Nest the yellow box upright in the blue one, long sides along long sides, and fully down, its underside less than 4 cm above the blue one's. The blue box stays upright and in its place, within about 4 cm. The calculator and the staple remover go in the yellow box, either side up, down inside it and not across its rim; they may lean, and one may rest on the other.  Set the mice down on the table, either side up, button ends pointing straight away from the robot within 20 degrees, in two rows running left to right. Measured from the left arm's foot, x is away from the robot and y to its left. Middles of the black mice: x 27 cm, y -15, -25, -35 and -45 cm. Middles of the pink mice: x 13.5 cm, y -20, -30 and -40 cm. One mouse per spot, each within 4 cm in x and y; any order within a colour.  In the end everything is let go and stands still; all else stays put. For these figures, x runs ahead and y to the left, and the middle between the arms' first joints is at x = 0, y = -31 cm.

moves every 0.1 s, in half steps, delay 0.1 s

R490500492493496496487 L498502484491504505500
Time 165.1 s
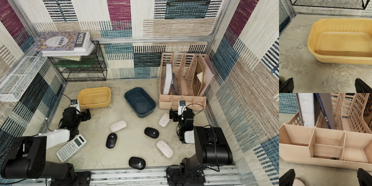C551 R562692376503534594600492500093 L402694372485549586599502516093

R479502485487492491487 L495502468484510509500
R471498479482488486493 L494502454476514511500
R465494478481484484500 L492500448475518513500
R466498476477484484500 L493510444469522515500
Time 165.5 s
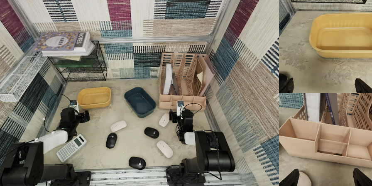C551 R559693373499539592599489505081 L400693368486554583599505513093

R466504474474484482500 L495514443467524515500
R465508470472482481500 L497512443464526514500
R464508468470480481500 L499506444466528513500
R463508464469478479500 L499500444468530513500
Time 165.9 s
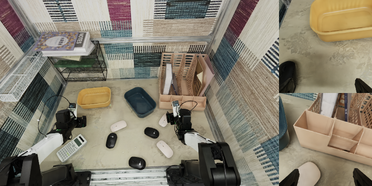C551 R553693369494549587597483517081 L398695359489566575599513503093

R461506463469476479500 L498500440468532513500
R457506458468472480500 L499502436466534511500
R456506454466470480500 L500502434466536511500
R451506451466466480500 L501502429465540510500
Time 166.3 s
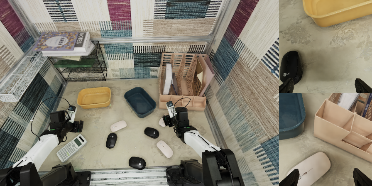C551 R546693365488562577592478532081 L397696350494576565598518489093

R446504446466462480500 L501502427465542508500
R443506443464458483500 L502500423464544506500
R442504441465456487500 L505500420464548506500
R442504441466454489500 L506498417464550504500
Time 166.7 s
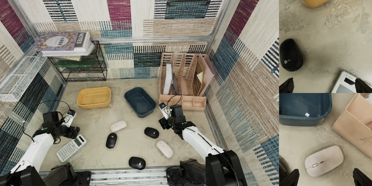C551 R538693359481575564582477551081 L394696340499586551594518471093

R440508440466452491500 L508498415465552501500
R439512438465450493500 L506498415466552497500
R439512438465448495500 L508502415465552495500
R442510439470450498500 L511502418466552491500
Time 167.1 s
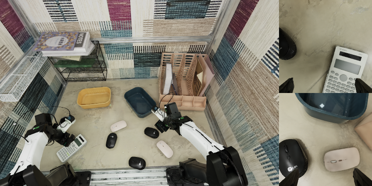C551 R529694352473584546567482572081 L392696328506593535586514450093

R447508444473454501500 L513500426470548490500
R455506450478460504500 L514496436476542490500
R470502465485472504500 L517494456485532490500
R471500471487476506500 L517492472490522492500
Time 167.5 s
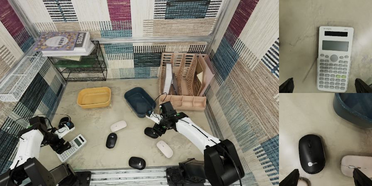C551 R523696346466589530551491585081 L391697319513597520575504434093

R472498474489478505500 L515490486494514493500
R471498477491480505500 L512490491496508493500
R473498478491480505500 L511490493496506495500
R476498480491482505500 L509492495498504494500
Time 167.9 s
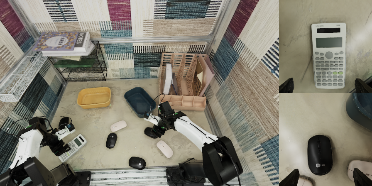C551 R520697343463590523544495590081 L391697317515597517571502429093

R476498480491482505500 L507494496498502494500
R476496480491482507500 L508496498
R478496481493486506500 L506498498
R484494486493490506500
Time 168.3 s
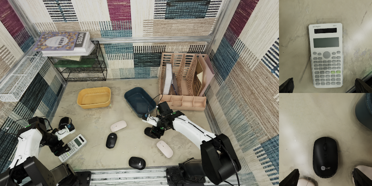C551 R518698341461590518538498592081 L392696316517597516570500428093

R487492489495492504500
R489492491495494504500
R492492492497494503500
R492494492497494503500
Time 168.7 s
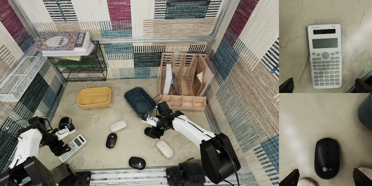C551 R517698341460590517536499593081 L392696316518597516570499428093

R492494492497496503500
R494496493
R497498497
hold
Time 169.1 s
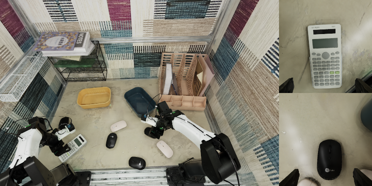C551 R516697340458590515534501594080 L392696316518597516570499428093

hold
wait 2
L501520502500496500500
L501540504500494500500
L505558503500490500500
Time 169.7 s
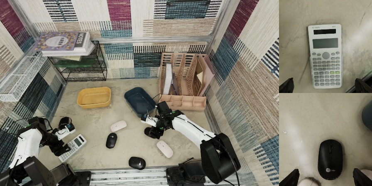C551 R516697339458590514534501594080 L392697316517597517570500429093

L506570500498488501500
R505520511500506500500 L503570503498490501500
R510542520500510500500 L500570506501494502500
R509562518500510500500 L498566507
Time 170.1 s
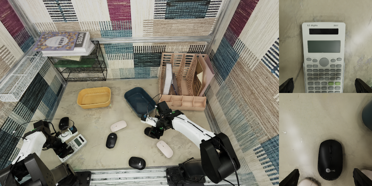C551 R516698340458590514534501594080 L393706316518597516573498432093

R509578510500508500500 L497560505
R505574505 L498542507
R503568510504504501500 L498528507
R501544512507504502500 L499516502
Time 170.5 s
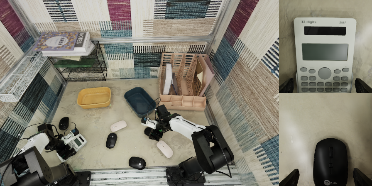C551 R516709340459591512536503593080 L393713316517597517574499433093

R501526512507504502500 L501512498
R503510510507504502500 L504512493
R504508505504504501500 L506512490
R508508500 L506510490
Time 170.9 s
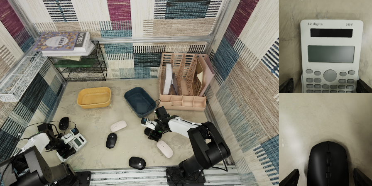C551 R516712342458590515536501593080 L392714318516597519574501433093

R509508495 L506508490
R509508495 L504504493
R509508495 L501502496
R509508493499504498460 L499502496498500501460
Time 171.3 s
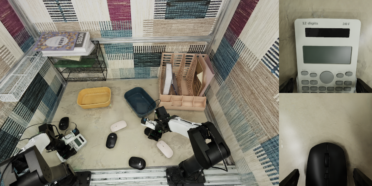C551 R516712342458589515536501593080 L393715317517597518574500433093

R509508495499504498460 L499500496498500501460
R509508495499504498460 L499500498499500502460
R509508495499504498460 L499500498499500502460
R509508493499504498460 L499500498498500501460
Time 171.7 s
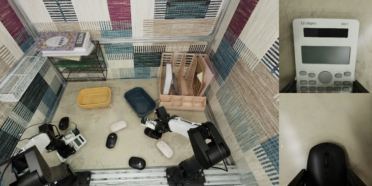C551 R516712342458589516536501593059 L393715317517597518574499433078

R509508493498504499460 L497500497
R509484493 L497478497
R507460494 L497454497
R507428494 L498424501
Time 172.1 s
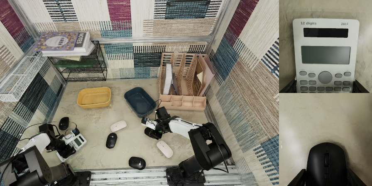C551 R516712342458589516538501593059 L393714316517597517574499433078

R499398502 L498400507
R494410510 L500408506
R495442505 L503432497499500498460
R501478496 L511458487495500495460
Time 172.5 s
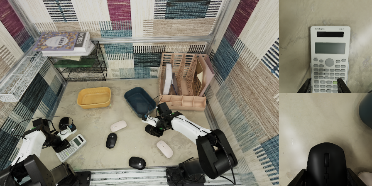C551 R517701342458589517538500592059 L392701318514597519574503433037

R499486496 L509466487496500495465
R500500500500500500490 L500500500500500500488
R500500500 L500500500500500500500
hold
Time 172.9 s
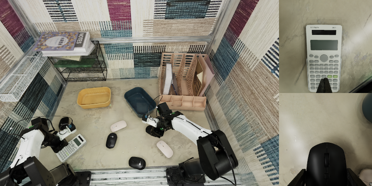C551 R518702340460590514538502592059 L393699316516597516574499433000

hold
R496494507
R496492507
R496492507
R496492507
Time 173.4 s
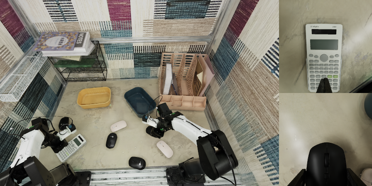C551 R518702340460591514538503592059 L393699316515598515574499433000

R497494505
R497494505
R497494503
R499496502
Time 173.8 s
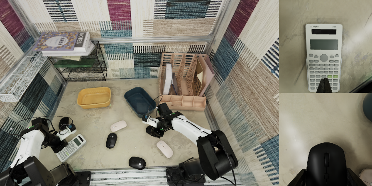C551 R518702340460590515538502592059 L393699316515598515574499433000

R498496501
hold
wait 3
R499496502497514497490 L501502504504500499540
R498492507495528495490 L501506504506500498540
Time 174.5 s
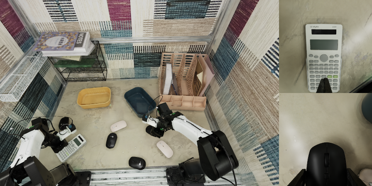C551 R518702341459590515539502592059 L393699316516598515574499433007

R499490511494542493490 L501512504503500497540
R497488513495548491490 L501518502502500499540
R502490514495552491490 L500524500502500499540
R504494515497556490490 L499526498502500499527
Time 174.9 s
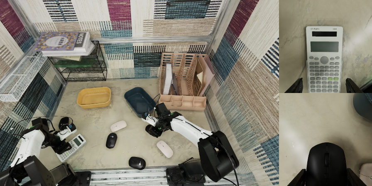C551 R517701342465592520554503584059 L393700317517597517574499433073

R506494515498558492490 L499528498502500499511
R506494515500558492490 L498530501
R505490519503558495490 L498532501
R506490521505558495490 L499532502
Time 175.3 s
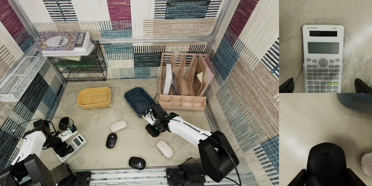C551 R517701343474593526573502568059 L393704316517597517575498433092

R506490521505558496490 L499534502
R504492522507558496490 L499536502
R504492522508560498490 L499540502
R506496521508560498490 L499542502
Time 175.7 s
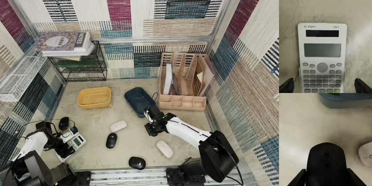C551 R516699344482593533588501547059 L394709316518597516575498433092

R508500521510560497490 L497536503
R508504521510558497490 L497530505
R508526521512554497490 L495520505
R508540521512550497490 L497514505
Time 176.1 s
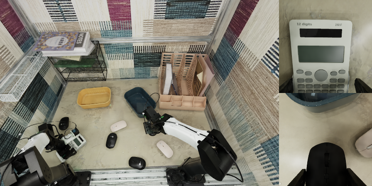C551 R516699345490592539597501523059 L393714316518597516575498433092

R507540519512538497490 L501510502
R509544512509526495490 L501508498
R511540509507516496490 L503508495
R509540510507510494490 L503508495
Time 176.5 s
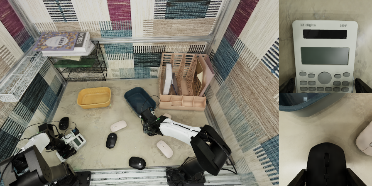C551 R516704347496590543600501506059 L393714317517597518575499433092

R508536508505506495490 L501504498
R508532506504504493490
R510530506504504493490
R509530504504502493490
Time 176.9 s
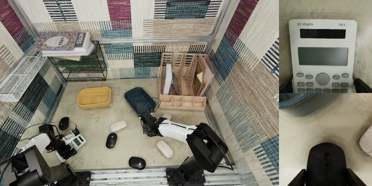C551 R515707347497590543600502504059 L393715317517597518575499433092

R511532501502502491490
R513528501502502491490 L501500498
R511522503502502491490 L501498498
R513518501502502491490
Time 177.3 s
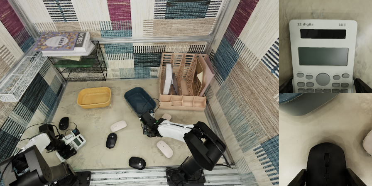C551 R515710348496590544600502504059 L393715317517597518575499433092

R513516501502502491490
R515516500502502491490
R514516498502502491490
R512514499500502492490
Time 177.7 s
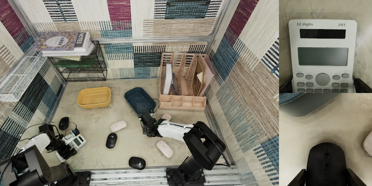C551 R515711348497590544600502504059 L393715317517597518575499433092

R508508500500502494490
hold
hold
hold
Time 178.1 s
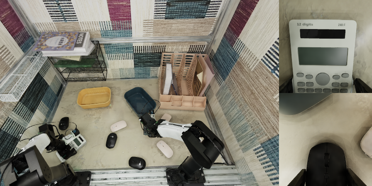C551 R517712348500589545600499503059 L393715317517597518574499433092

hold
hold
R499502496498500501519 L498498501498500501460
R500504494498498501519 L497500503499500502460
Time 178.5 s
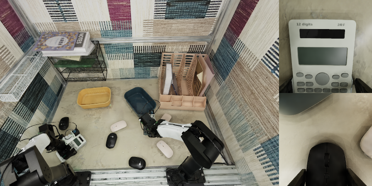C551 R517712348500589545600498502060 L393715316517597518574499433085

R500472494498498501517 L498474501498500501460
R500438492 L496450501499500502460
R488422472496482499500 L495422504501500502460
R474412457494468500500 L495406504
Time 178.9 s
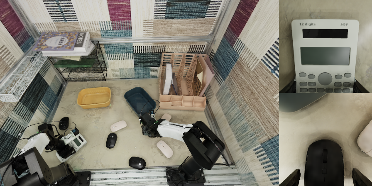C551 R517709347501590544600497503077 L393711316517597517574498433078

R472444437489456497500 L499404498
R477476425484450494500 L506406490493500498490
R487494437486458494500 L506432486493500498490
R484496436486456495500 L508462485493500498490
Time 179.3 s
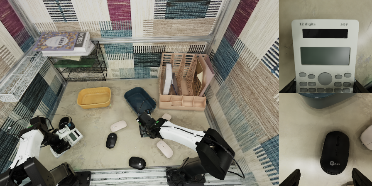C551 R512700341494590543598498519077 L392698319515597520574502433078

R480498429487452497500 L506486486493500498490
R474498420487444499500 L504494491
R471496417490440501500 L498494499
R471496419492440502500 L495494504
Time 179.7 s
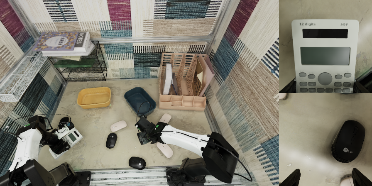C551 R508700331486592536590497543077 L394693316518597516574498433078

R471496419492440502500 L493494506
R471496419493440504500 L493494506
R469496419495440504500 L495496505
R471496419497440505500 L497498503
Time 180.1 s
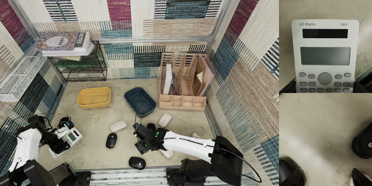C551 R503700319477593529574498567077 L393693317517597517574499433078

R469496419498440507500
R481496445498458507500
R479492452498462509500
R477492454501464510500
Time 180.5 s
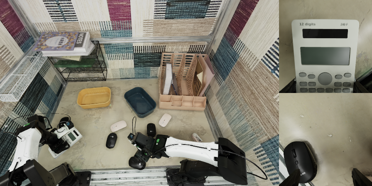C551 R500700309470593521555499583077 L393693317517597517574499433078

R474490449501462512500
R480490464501470510500
R482490472499476511500
R482490474499478511500
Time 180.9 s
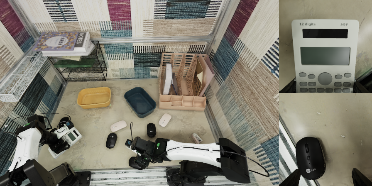C551 R497700304466592518543498590077 L393693317516597517574499433078

R484492471499478511500
R484490471499478511500
R484490473501480510500
R482490474501480510500
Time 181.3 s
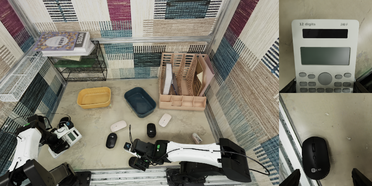C551 R496700301463592516536498593077 L393693317516597517574499433078

R484490473499480511500
R486492481498484509500
R490490486498488509500
R491490488498490509500
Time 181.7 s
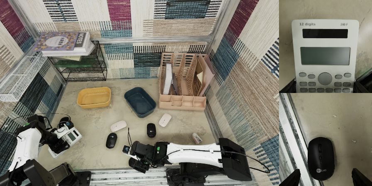C551 R495700298461591515530497595077 L393693317516597517574499433078

R493492489498492507500
R493492489498492507500
R493492491498492507500
R493492491498494507500
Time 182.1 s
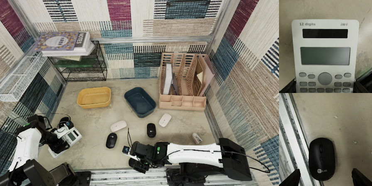C551 R494699298460591514528498596077 L393693317516597517574499433078

R496494495497496505500
R497498497
hold
hold
